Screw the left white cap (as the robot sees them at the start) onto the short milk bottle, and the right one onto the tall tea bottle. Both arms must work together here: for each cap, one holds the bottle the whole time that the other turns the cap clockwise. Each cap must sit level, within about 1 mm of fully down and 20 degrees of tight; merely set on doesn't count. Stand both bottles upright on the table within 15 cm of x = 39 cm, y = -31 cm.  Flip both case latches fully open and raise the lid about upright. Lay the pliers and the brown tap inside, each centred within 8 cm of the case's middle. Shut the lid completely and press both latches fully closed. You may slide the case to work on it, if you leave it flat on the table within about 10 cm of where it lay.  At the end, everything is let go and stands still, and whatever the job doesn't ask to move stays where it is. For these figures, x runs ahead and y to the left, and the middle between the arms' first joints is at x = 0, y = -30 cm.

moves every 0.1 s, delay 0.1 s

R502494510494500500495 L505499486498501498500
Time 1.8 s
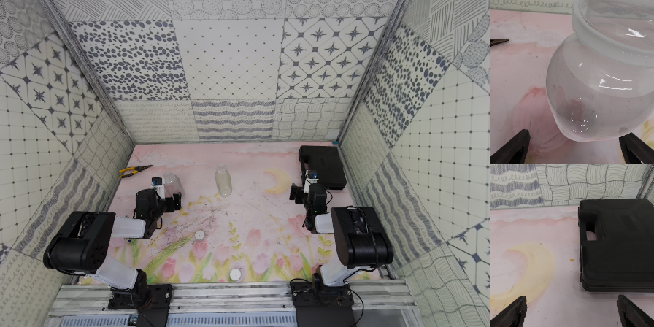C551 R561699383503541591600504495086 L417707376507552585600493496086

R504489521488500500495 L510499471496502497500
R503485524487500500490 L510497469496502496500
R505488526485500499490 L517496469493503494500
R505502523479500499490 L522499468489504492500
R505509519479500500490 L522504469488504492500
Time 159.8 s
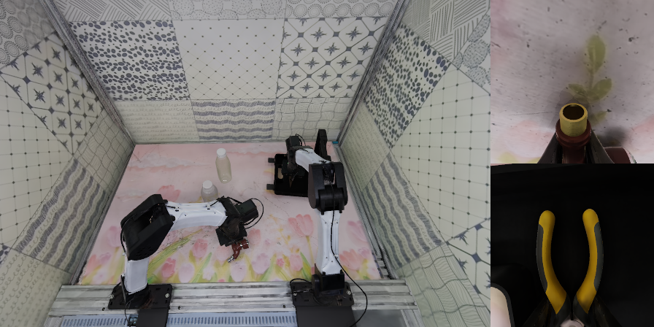C551 R553719411508594532598499478038 L486720328501600502594498534020

R502498501
R502498501
R502498500
R501498500
R501498500
R501498500
R502498500500501499514 L499499500500500500517
R502497500500501499512 L499499500500500500517
R501494500500500500508 L499496500500500500511
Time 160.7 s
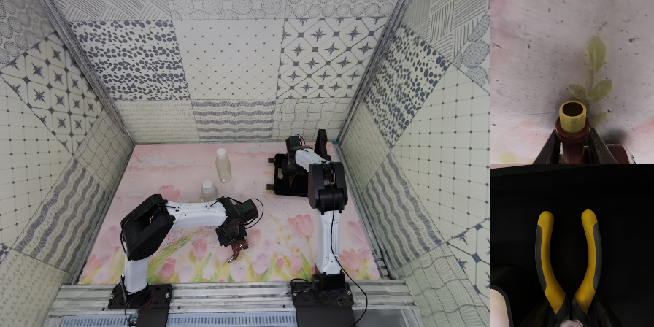C551 R554718411509594533597498478045 L486720328501600502594499534030

R498491499 L499492500
R498484499 L497485500500499500500
R498477499 L495477500500498500500
R496468497501499501500 L489466501500495499500
R493459496503499502500 L485454504501492498500
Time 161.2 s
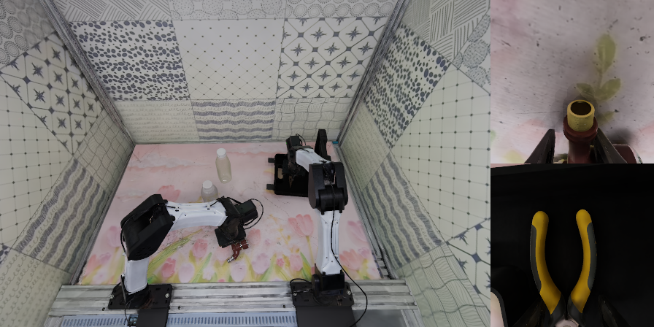C551 R555718411510594531597497477049 L484719327498600500594501535036

R489455492506498502500 L479448505502489497500
R484452488510496503500 L471449507501487498500
R482457488510496503500 L471459505501488499500
R478464487512495503500 L466466503500487500500
R475469486514494504500 L461471502499485500500
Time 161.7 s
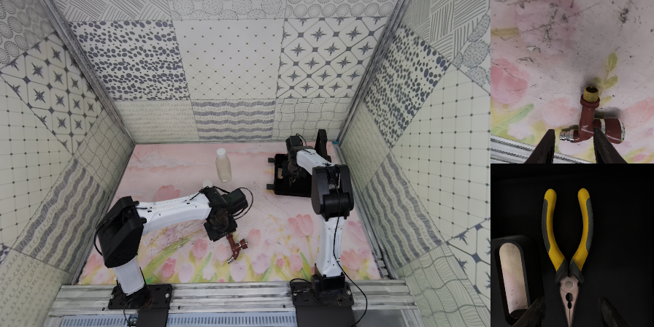C551 R552711404509594533598498480049 L477705329501600502589498546036

R474473481514493504500 L457473502499484501500
R472471481516493505500 L454475502499483501500
R470468483519492507500 L455479502499484500500
R469469482519492507500 L454482501499484500500
R468469481518492508500 L453485502499484500500
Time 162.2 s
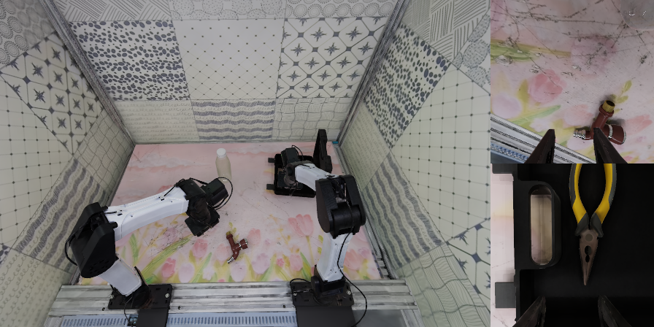C551 R545710389504591542599501488049 L461697331500600502578498563036

R466468481517491509500 L454488503499484500500
R467469480515492509500 L455490503499485500500
R468469478513492509500 L455492503500485499500
R468469476511492509500 L455493502500486499500
R469471473509492509500 L456493502500487499500
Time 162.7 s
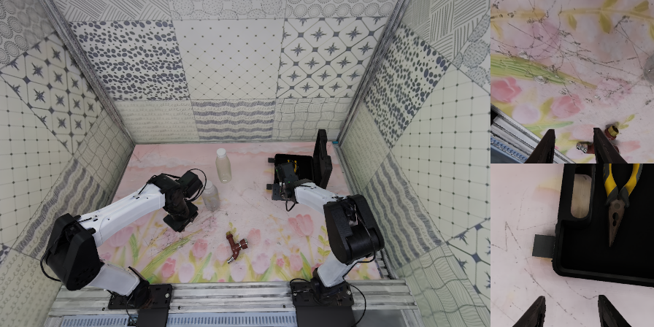C551 R536706376496585552600505500049 L443695334499600502560499580036

R469473471507492509500 L457491503500489499500
R469475470505492508500 L458490502500490499500
R469476469504492507500 L458489501500490499500
R470479466501493505500 L473491498500495499500
R472482464499493503500 L488493496
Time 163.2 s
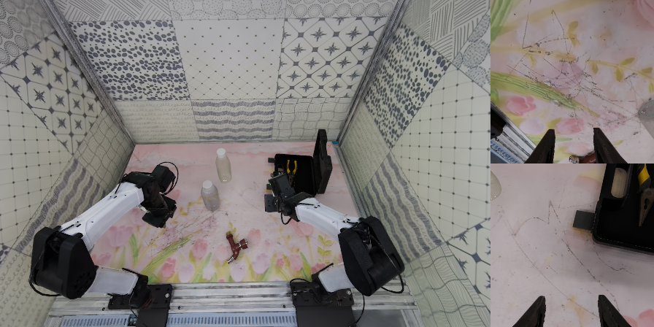C551 R525700363485582555599510513049 L425693338498600502542499591036

R475485464498494501500 L498495495
R476489463496495499500 L500495495501502498500
R476491463496496497500 L500495495
R476492465495496497500 L501495496
R474491469496497496500 L501495497
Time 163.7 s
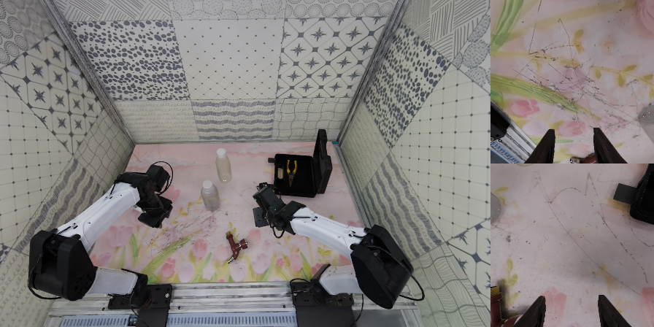C551 R513699347481585549597507525049 L423692337499600502542499591036

R471490473496498495500 L501497498
R469493475496498494500
R469497475495498493500
R470499476495499492500
R471499478496499492500
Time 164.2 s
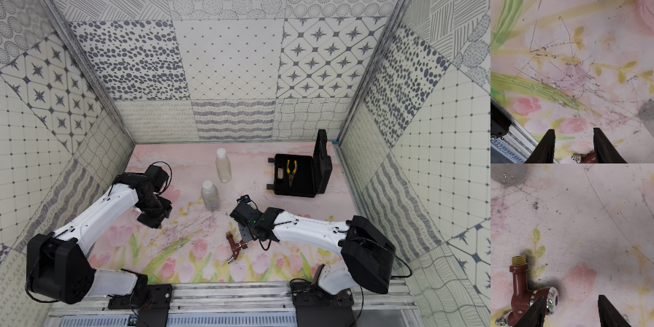C551 R501702335487590541594498535049 L423692336500600502543498590036

R480496485498501494500
R484496489498501495500
R486496491499502496500
R484496492499501496500
R485496492499500497500
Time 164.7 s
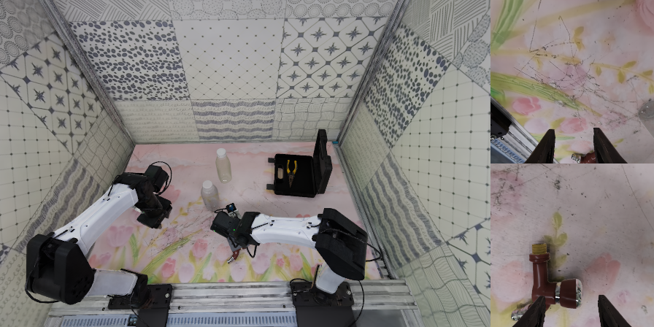C551 R493705328495593537592490538049 L423692336500600502543498590036

R487494494499501497500
R489493495
R489492495499501498500
R491493495
R491493495499500498500
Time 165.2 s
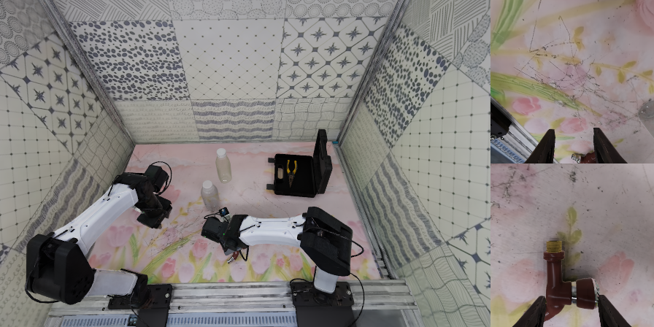C551 R489707326499594535591486539049 L423692336500600502543498590036

R491493495
R492492497
R494491498
R496490499
R496489500
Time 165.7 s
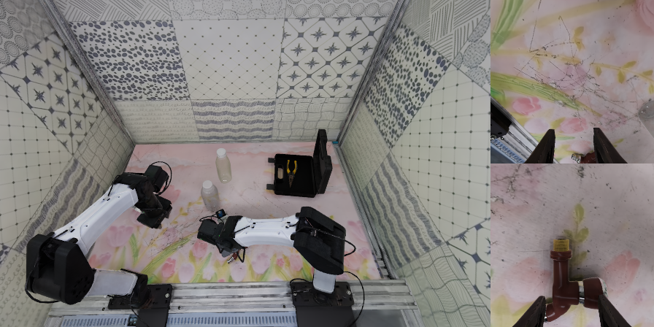C551 R487708325501594534590484540049 L423692336500600502543498590036

R496489500
R496489500
R496491499
R499494499
R501497499
R500498500
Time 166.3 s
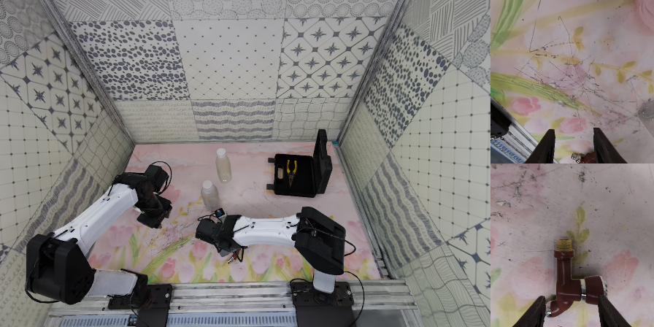C551 R486706325501594534591485540049 L423691336500600502543498590036

R499498501
R499498501
R499498501
R499498501
R499498501
R499498501
R499498501
R499498501
R499498501
R496507503501501501495
R493515506501503501495
R492522508500504500493
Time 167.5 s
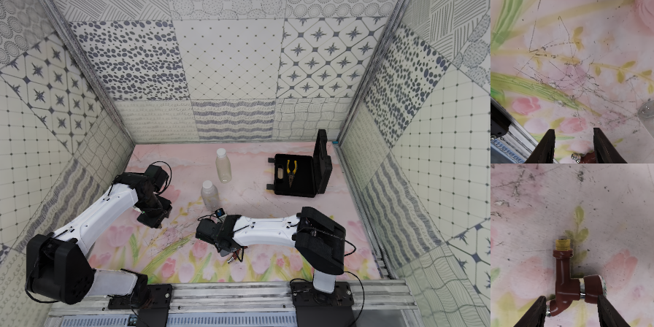C551 R486706325501594535591485539046 L423691336500600502543498590036

R493528508500504499495
R496525505499503498500
R498522505
R500520504
R501521504
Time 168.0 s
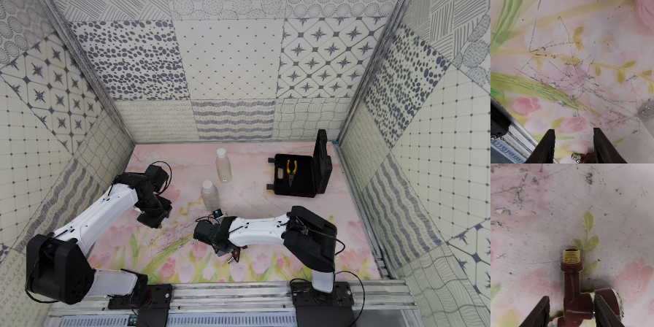C551 R483711326500594535592486537041 L423691336500600502543498590036

R503520502499502498500
R505521501499502497500
R506522500498501497500
R508525500498501496500
R509526500498501495500
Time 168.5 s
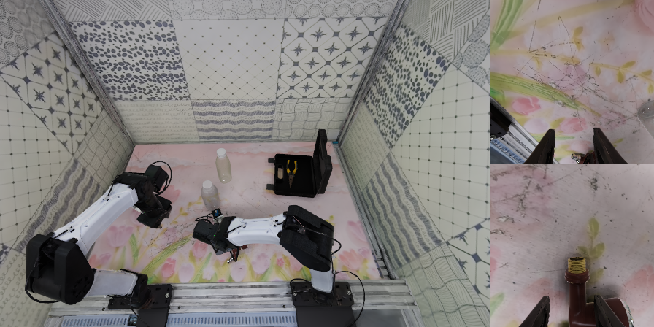C551 R481713328498593536592488536041 L423691336500600502543498590036

R509523499498501495500
R509519498498501496500
R510517498498501496500
R510516498498500496500
R510516498498501496500
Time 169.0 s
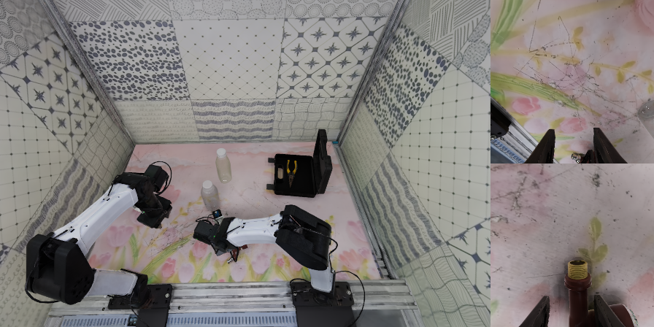C551 R481715328499593536592487536041 L423691336500600502543498590036

R509515498498500496500
R508513497498500496500
R505510498498500497500
R502505498
R501502499
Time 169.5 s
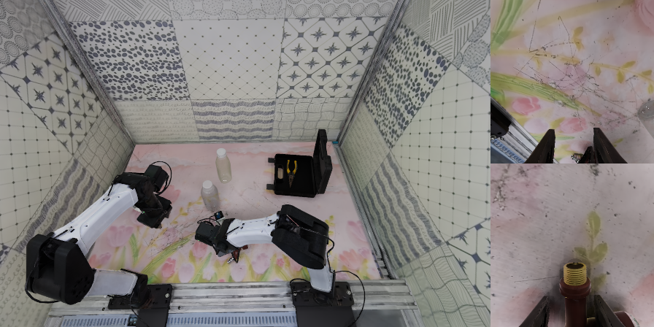C551 R483719328501593535592485535041 L423691336500600502543498590036

R501501498
R501501498
R501501498
R501501498
R501501498
R501501498
R501501498
R501501498
R501501498
R501501499499500499495
R501501499499500499495
R501501499500500499490
R501500499500500499490
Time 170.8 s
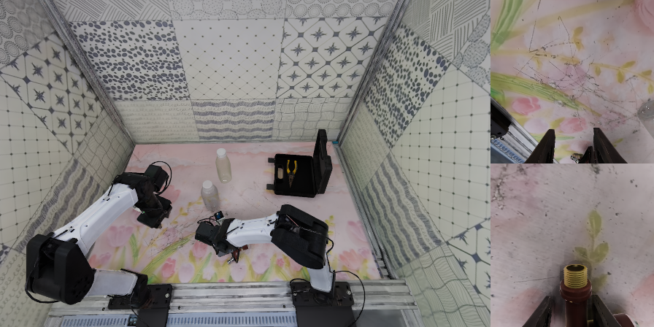C551 R483719328501594535592486536035 L423691336500600502543498590036

R501500500500500499490
R501500501501500500490
R501500501501500500490
R500500501501500500490
R499499502501500500491
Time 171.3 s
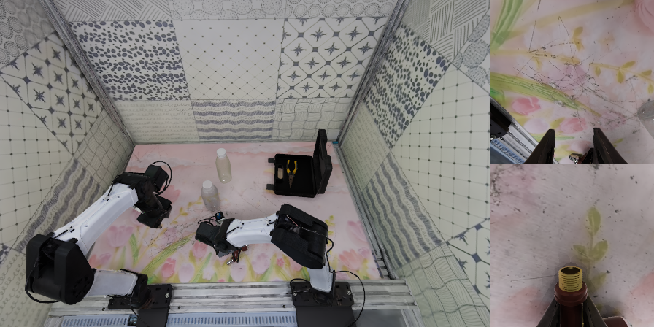C551 R483719328502594534592485536019 L423691336500600502543498590036

R499499501501500500495
R499499502501500500495
R503489502501501501495
R507479502501502501505
R518474510501505501500
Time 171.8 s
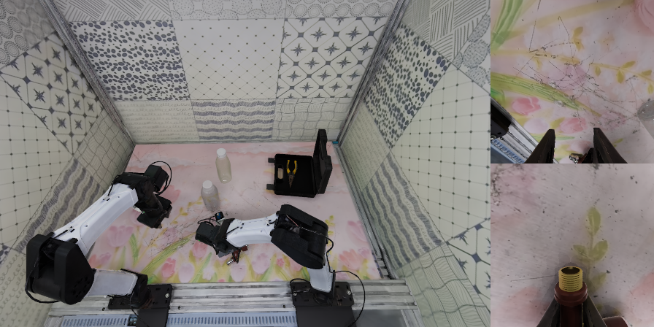C551 R484719327503594534592485536019 L423691336500600502543498590036

R526469519501507502500
R520472519502506504500
R520476521502506505500
R522481523502505504500
R523482524502505504500
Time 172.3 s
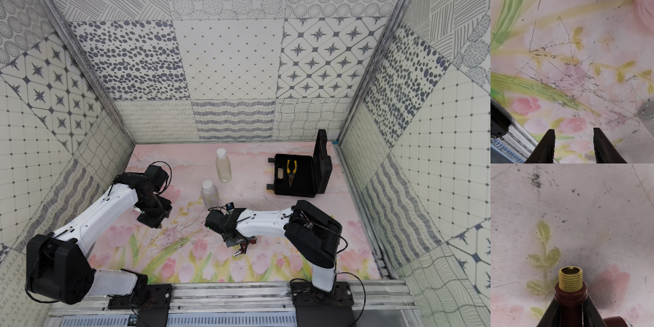C551 R494714334507594533595484526019 L423691336500600502543498590036

R525481529503506505500
R524480530503505505500
R524481531503504505500
R523481533504504505500
R523482532504504505500
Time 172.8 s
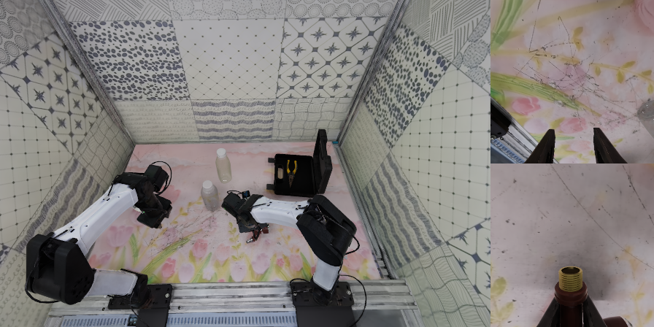C551 R507711345511594532598483514019 L423691336500600502543498590036

R522482532504504505500
R522481533505504505500
R522480535505504505500
R521478537506504506500
R519477540506503506500
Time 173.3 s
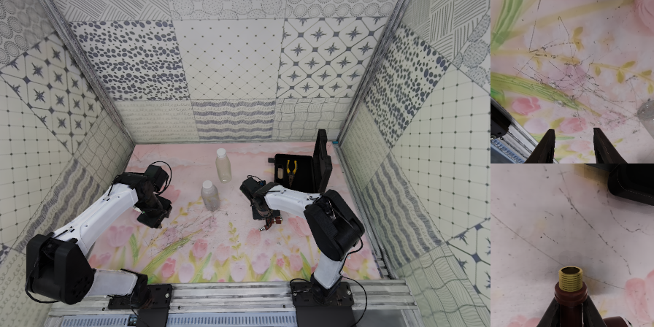C551 R522711356516595528598482503019 L423691336500600502543498590036

R518476542507503505500
R518477542507503505500
R520482540505503503500
R522486539504503502500
R523487539504503502500
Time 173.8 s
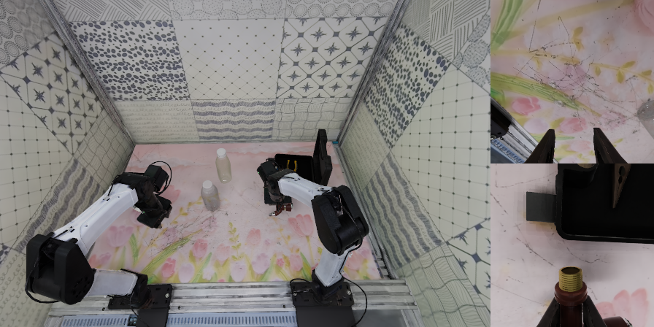C551 R534707369517594529599484493019 L423691336500600502543498590036

R524486539504503502500
R524485539504503502500
R524485540504503502500
R524487539503502501500
R525488539503502501500
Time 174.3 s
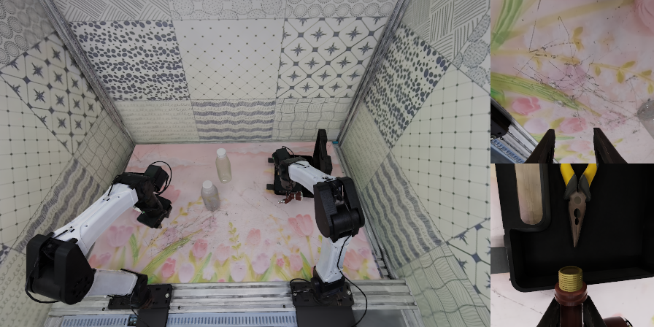C551 R547706382520594527597484484019 L423691336500600502543498590036

R524489537503502501500
R525492536503503501500
R524495535503502501500
R516495528503501501500
R512500523503500501500
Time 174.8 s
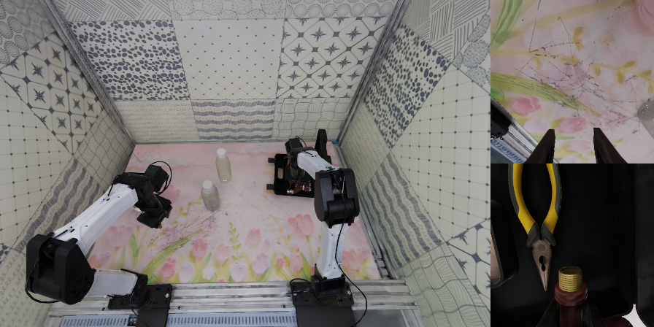C551 R559708394522594524596483477019 L423691336500600502543498590036

R508501521504500501500
R505500520504499501500
R501501519505499501500
R500500518506499502500
R499503516506499502500
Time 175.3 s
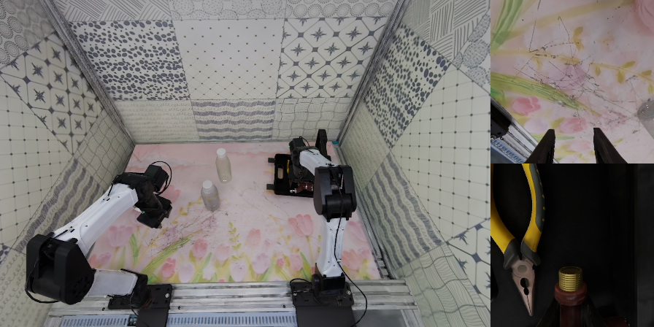C551 R562712397523595521595482476019 L423691336500600502543498590036

R499505515506499502500
R498505512505498501500
R498504510505498501500
R498504509504499501500
R498504510504499501500
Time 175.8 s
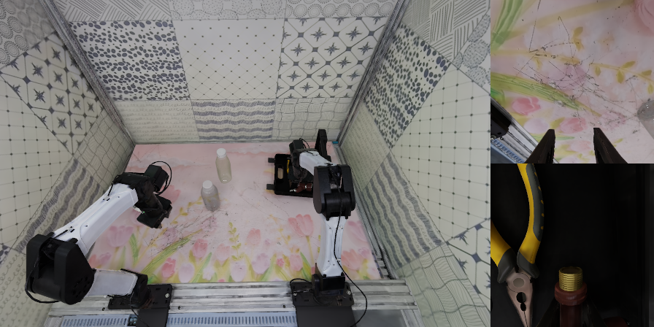C551 R563716398523595523595483475019 L423691336500600502543498590036

R498503510504499501500
R498500509505499501500
R498496509505499501500
R498495509505499501500
R498495508504499501500
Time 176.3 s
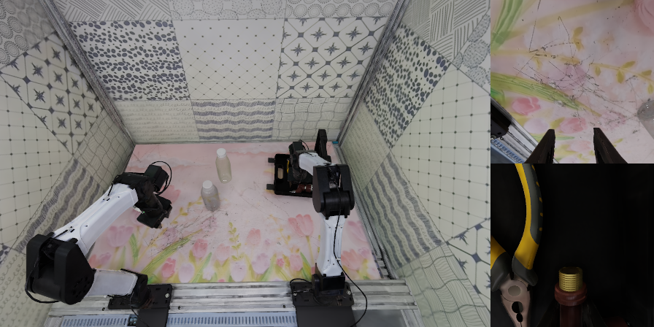C551 R563718398523595523595483475019 L423691336500600502543498590036

R498495508504499501500
R498495507504499501500
R498495506503499501500
R499495504
R499495503
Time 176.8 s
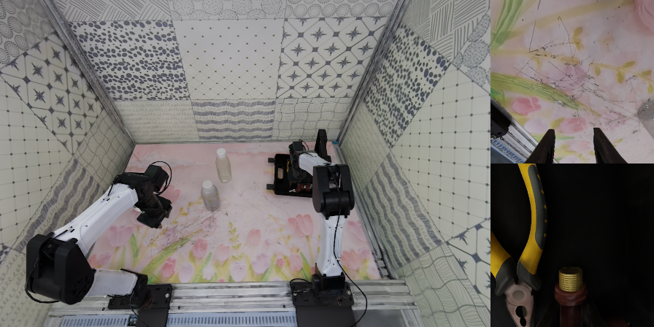C551 R562718400522594525596484476019 L423691336500600502543498590036

R500495502
R500495502
R500495501
R500496501
R500496501
R500496502
R500496501
R500496501
R500496501
R500496501
R500496501
R500497501
hold
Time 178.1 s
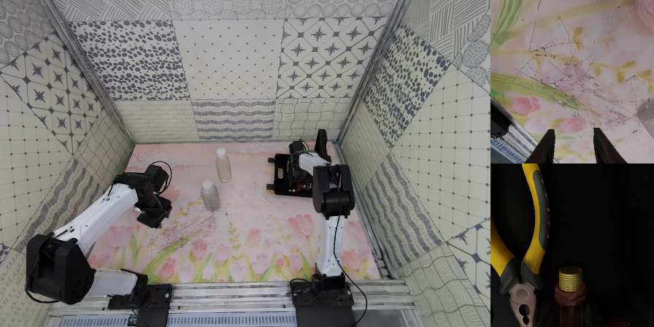C551 R562717400522594526596485476019 L423691337500600502543498590036

hold
hold
R500500500500500500518
R500499500500500500518
R500495500500500500512
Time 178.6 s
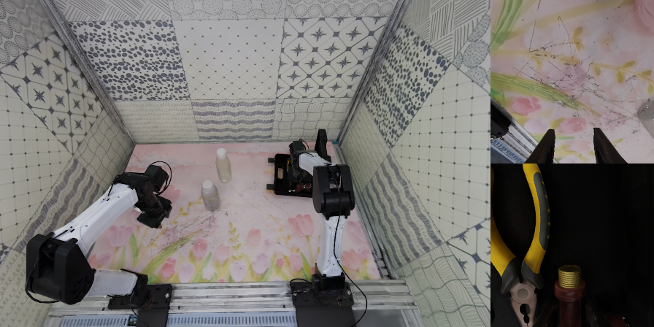C551 R562717400522594526596485476030 L423691337500600502543498590036

R500492500
R500485500
R501480499
R498470498499500502500
R497464497499500503500
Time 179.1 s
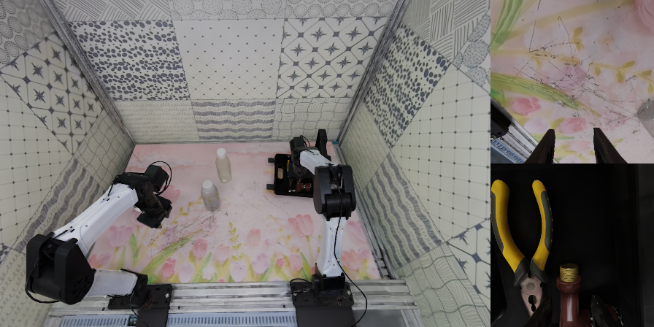C551 R562711402521594528596485476036 L423691337500600502543498590036

R493457496500500507500
R489453495501501511500
R486451495502501516500
R484450496503501520500
R485453497504502524500
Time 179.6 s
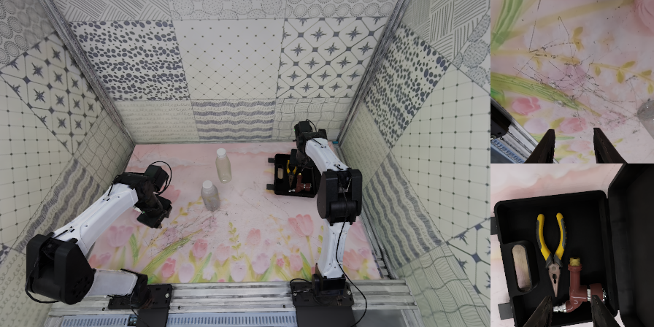C551 R559690404512593535597497475036 L423691337500600502543498590036

R486455497504502526500
R490459499504502527500
R492461500505501528500
R496464501506501529500
R498466502506500529500
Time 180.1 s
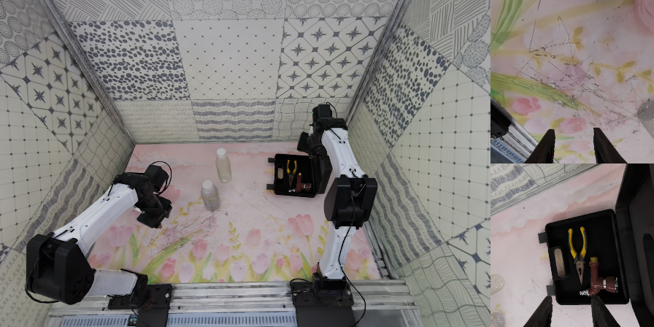C551 R559669406487588545592527472036 L423691337500600502543498590036

R501468504507500529500
R503469505508499530500
R506473505508499530500
R509473507510499530500
R511473510512498530500
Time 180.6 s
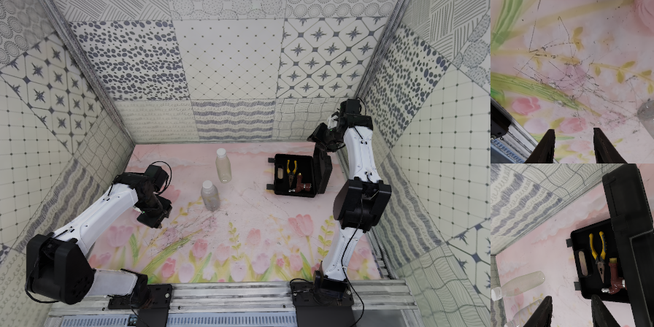C551 R566658406463576554577558471036 L423691337500600502543498590036

R512474511513498530500
R514479511513497530500
R514486510512496530500
R515493510512495530500
R515497510512495530500
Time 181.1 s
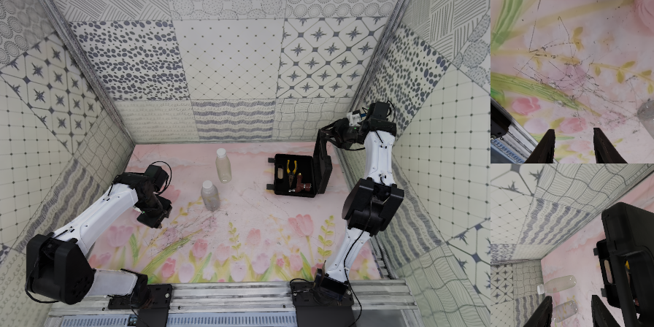C551 R576648409445552565552583479036 L423691337500600502543498590036

R513504510511494527500
R511508509511494525500
R507514509510494520500
R505521507509494516500
R502523506508494510500
